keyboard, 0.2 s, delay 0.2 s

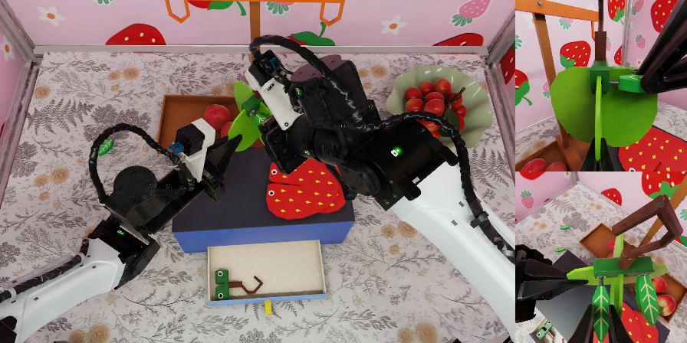R 13 554 337, -50 67 55, 75 1 67, 15. L -45 614 347, 71 -2 71, 71 0 -71, 3. Camera 867, -1 90 43, 100 1 0

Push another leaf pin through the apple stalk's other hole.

R> a3 w4 x15 L> d1 s1 x3
